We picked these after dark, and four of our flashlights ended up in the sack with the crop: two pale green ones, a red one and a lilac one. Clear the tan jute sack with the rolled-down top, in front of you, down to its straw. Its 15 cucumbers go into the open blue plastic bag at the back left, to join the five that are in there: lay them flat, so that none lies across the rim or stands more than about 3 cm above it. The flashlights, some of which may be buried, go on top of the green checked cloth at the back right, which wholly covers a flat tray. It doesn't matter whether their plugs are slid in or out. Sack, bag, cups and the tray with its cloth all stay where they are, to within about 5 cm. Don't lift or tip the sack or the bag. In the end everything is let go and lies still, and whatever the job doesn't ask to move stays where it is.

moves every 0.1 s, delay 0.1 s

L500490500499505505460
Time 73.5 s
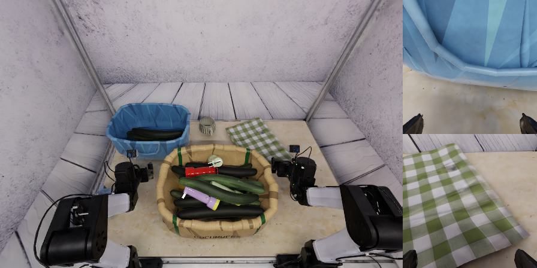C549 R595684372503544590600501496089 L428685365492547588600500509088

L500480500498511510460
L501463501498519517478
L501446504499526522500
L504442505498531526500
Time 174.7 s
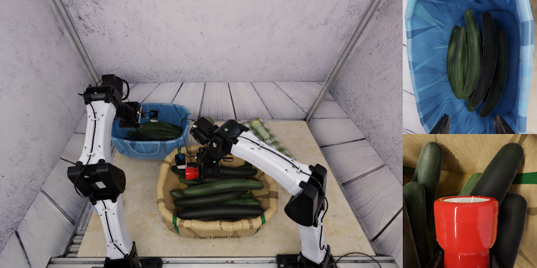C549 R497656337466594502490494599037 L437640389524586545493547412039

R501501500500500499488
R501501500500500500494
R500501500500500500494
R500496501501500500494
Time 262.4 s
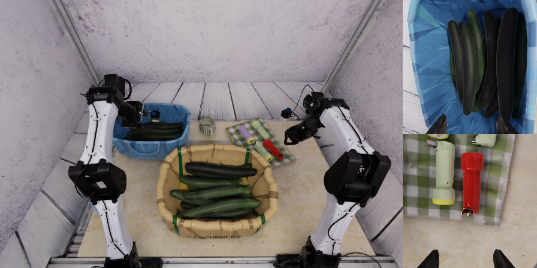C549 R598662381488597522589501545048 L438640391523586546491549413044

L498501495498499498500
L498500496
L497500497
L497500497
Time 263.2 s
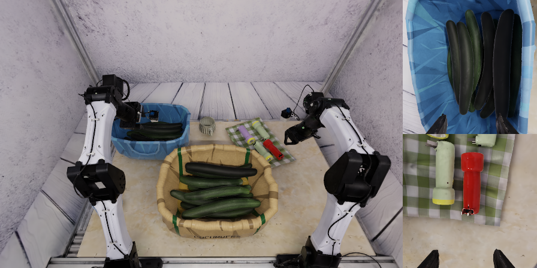C549 R598662381488597522589501545048 L437640390524586545493548412044

hold
hold
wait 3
L509500495499501500500
L518500490498501499500
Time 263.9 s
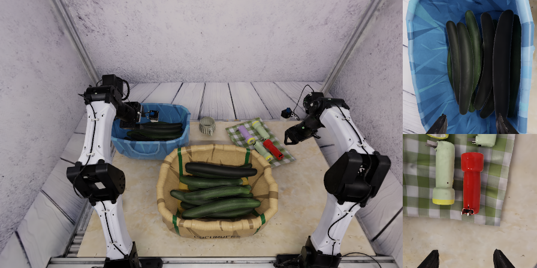C549 R598662381488597522589501545048 L437640389524586545493548412044

L535498481497501499500
L549495476496502499500
L562493470496502499500
L565494467495501500500
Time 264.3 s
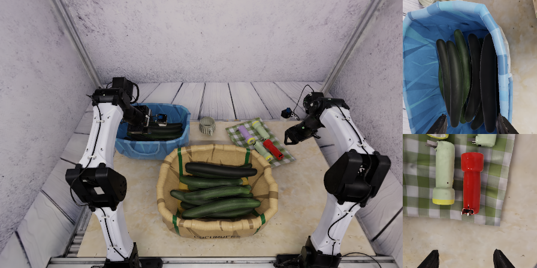C549 R598662381488597522589501545048 L450640382528588539491543410044

L565499463493500500500
L565500464492499500500
L564502463491498500500
L563503463490497501500
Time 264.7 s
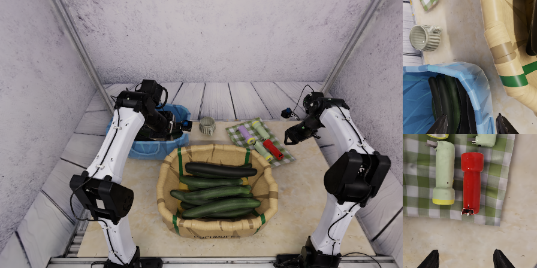C549 R598662381488597522589501545048 L475637369533589531485538409044

L562503462490497501500
L560502463490497501500
L552500471492496501500
L546503478493496501500
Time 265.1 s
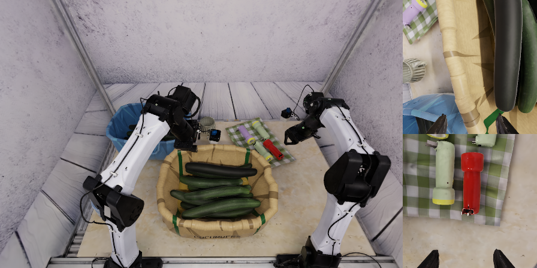C549 R598662381488597522589501545048 L498636354536591522482530406044

L534511486493495503500
L524515492493495504500
L512514500496496504500
L505511505498496504500
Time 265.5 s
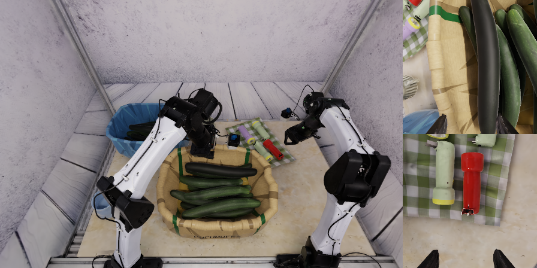C549 R598662381488597522589501545048 L510635347537591517483524404044

L501510508499497504500
L501510508500498504500
L502510509500499504500
L502511509500499504500
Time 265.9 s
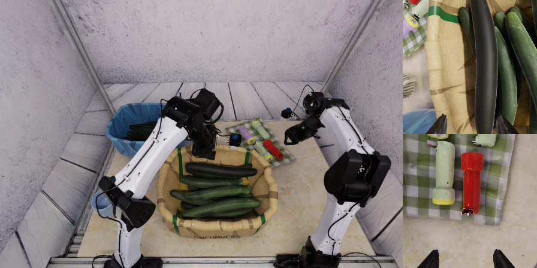C549 R598662381488597522589501545048 L510635346536592517485523404044

L502510508500499503500
L500507505
L500501502
hold
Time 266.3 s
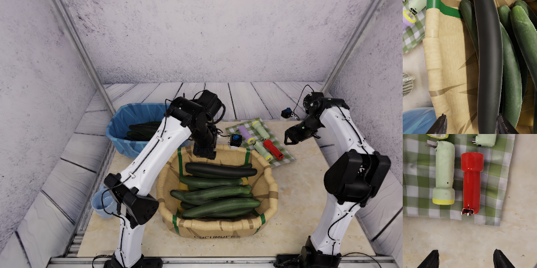C549 R598662381488597522589501545048 L510638348533593516486522404044

hold
hold
L505508497497500502506
L510515494494499505507
L516531489490498508500
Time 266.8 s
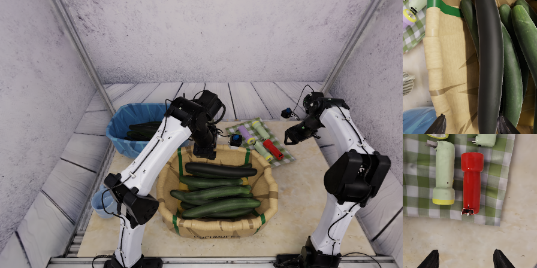C549 R598662381488597522589501545048 L511638348532593516486522403047

L519543485487497510500
L513549486486497512500
L507549490487497512500
L502544494489498511500
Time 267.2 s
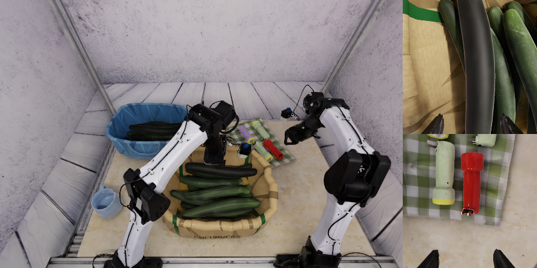C549 R598662381488597522589501545048 L518650345524597506485510402050

L500537495491498509500
L499527496494499506500
L499522496496499504500
L500518496498500502500
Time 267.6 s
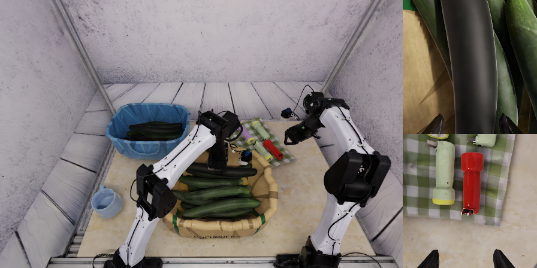C549 R598662381488597522589501545048 L518661345517599499487501401050

L502514497
L502506498
L501498499
L500495498
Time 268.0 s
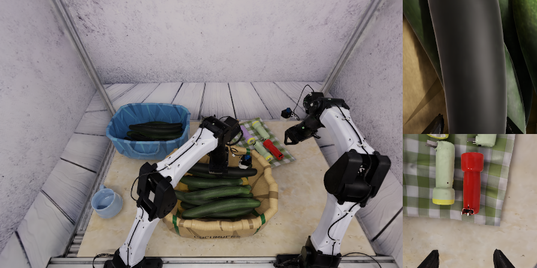C549 R598662381488597522589501545048 L519667345515599497487499401050

L498496496
L498495496
L497495495
L498494496
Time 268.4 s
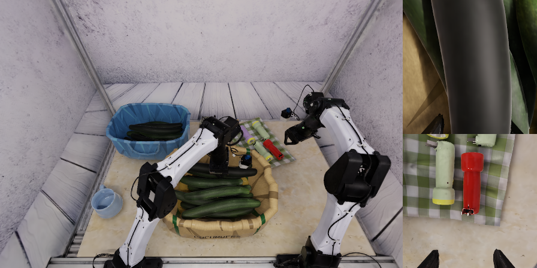C549 R598662381488597522589501545048 L519667345515599498487500401050

L498493496
L499492497
L498493498
L498496498
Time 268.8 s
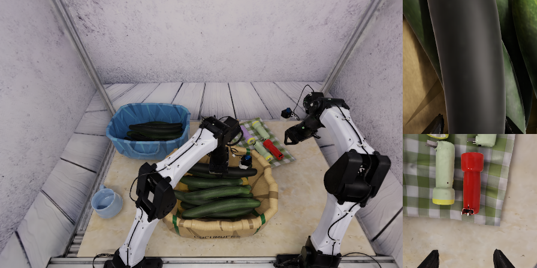C549 R598662381488597522589501545048 L519666345516599498487500401050

hold
L499502500
L500502500
L500502500
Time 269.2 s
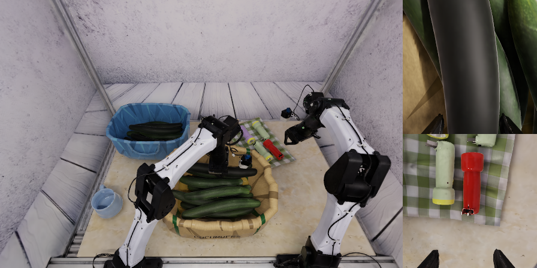C549 R598662381488597522589501545048 L519665344516599498487500401050

L500502501
L500502501
L501502501
L501502501
L501502501
L500502501
L501502501500500500494
L501502501500500500494
L501502501500500500488
L500502501500500500488
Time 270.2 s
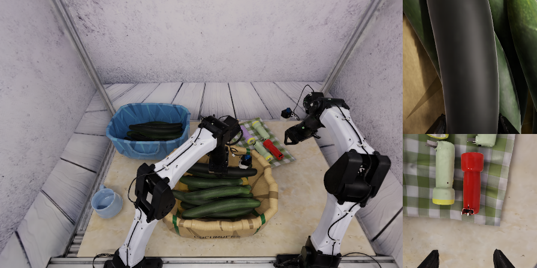C549 R598662381488597522589501545048 L519665344516599498487500401043

L501502501500500500488
L501502500499500500488
L501502500499500500494
L501502500499500500494
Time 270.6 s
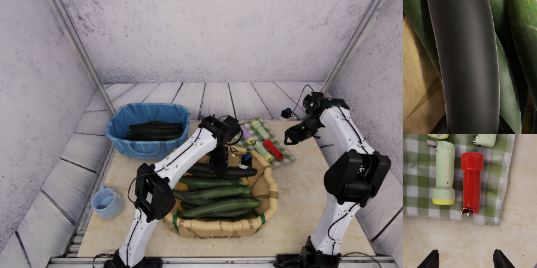C549 R598662381488597522589501545048 L519665344516599498487500401038

L501494500503500500494
L501486500506500500504
L500472502513500499500
L500457502519499499500
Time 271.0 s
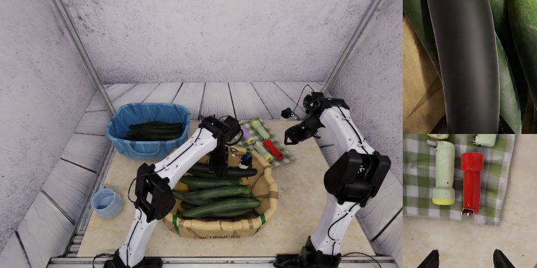C549 R598662381488597522589501545048 L519665344515599499486501401038

L499440503525499497500
L498424503529499494500
L496418505529499491500
L495419507528498490500
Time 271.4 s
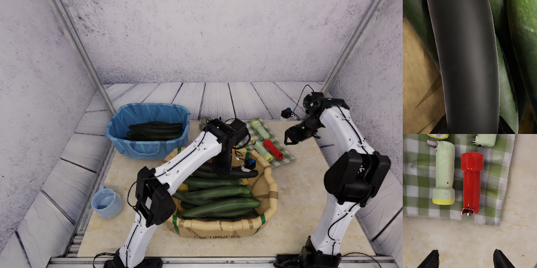C549 R598662381488597522589501545048 L519661343509599511483512402038

L496433509522498490500
L498447510517498491500
L499456510514498491500
L499459508513498491500
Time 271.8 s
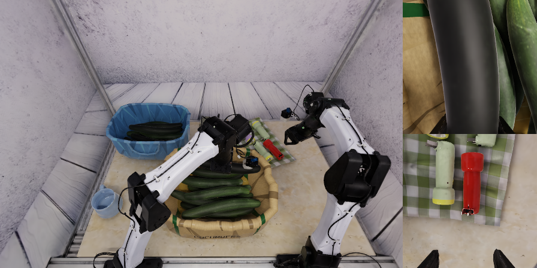C549 R598662381488597522589501545048 L519652342510597521483523404038

L500459508513498491500
L500459508513498491500
L501460508512498490500
L501464506510499491500
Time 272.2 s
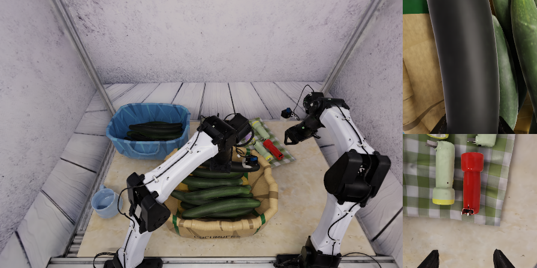C549 R598662381488597522589501545048 L518650343510596525484526405038

L501474504507499493500
L502488503504500496500
L503502503
L503509503
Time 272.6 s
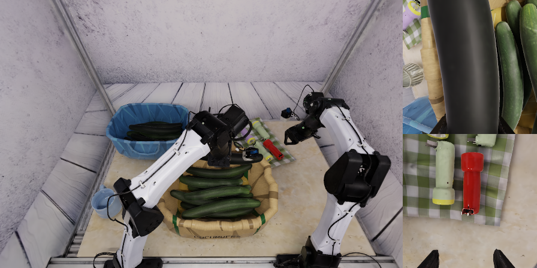C549 R598662381488597522589501545048 L518640344518593533487535407038

L503510502
L502510501
L501509501
L501508500
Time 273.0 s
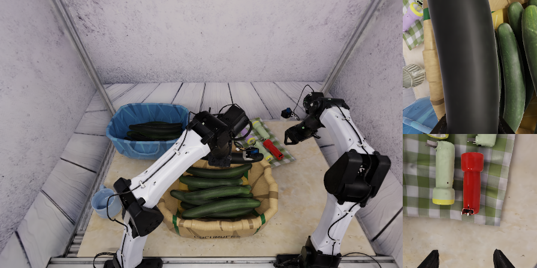C549 R598662381488597522589501545048 L518640344518592533487536408038

L501506501
L501506501
L501505501
L501505500
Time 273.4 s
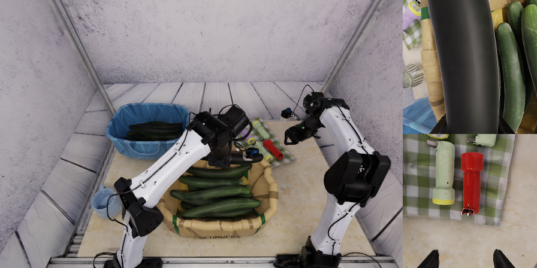C549 R598662381488597522589501545048 L518640344518593533487536407038

L493505506
L484504512500500501500
L468501524502500501500
L454495533504500500500
L442486540507501498500
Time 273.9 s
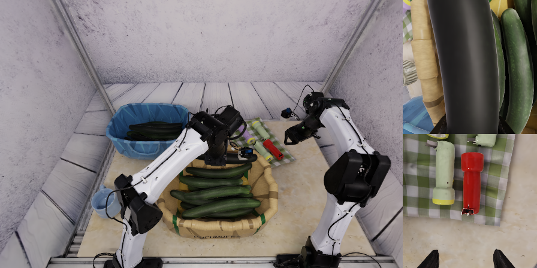C549 R598662381488597522589501545048 L513646349514594530487532406038

L435476542510503496500
L434470542512504495500
L437471542513506495500
L435479546513505497500
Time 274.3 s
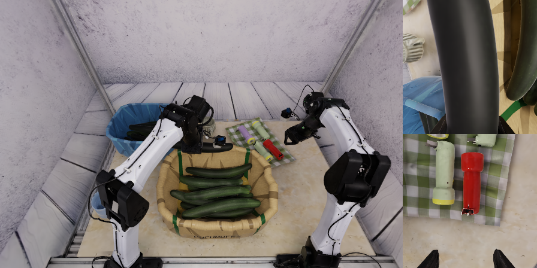C549 R598662381488597522589501545048 L491647364513593534490535407039

L436487546511505498500
L442490544510507498500
L448494545509508498500
L451500549508509497500
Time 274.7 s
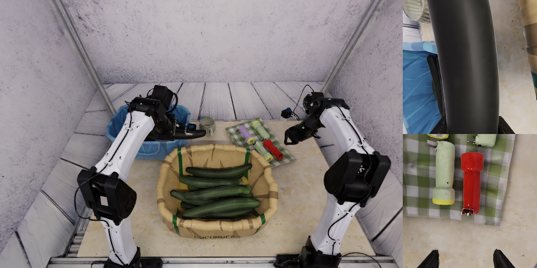C549 R598662381488597522589501545048 L465646378510591541492542410038

L451502553509509497500
L453502552510509497500
L455500549511508497500
L468501542508508496500
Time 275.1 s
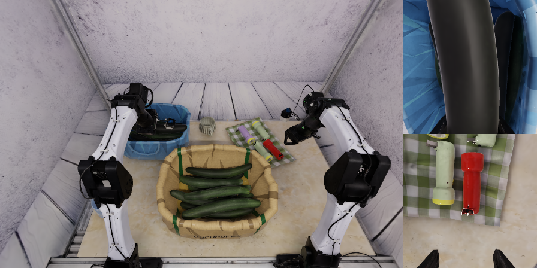C549 R598662381488597522589501545048 L444653393509590543491543410038

L479504536505508495500
L495514525501508495500
L506525513497508494500
L514532503493507494500
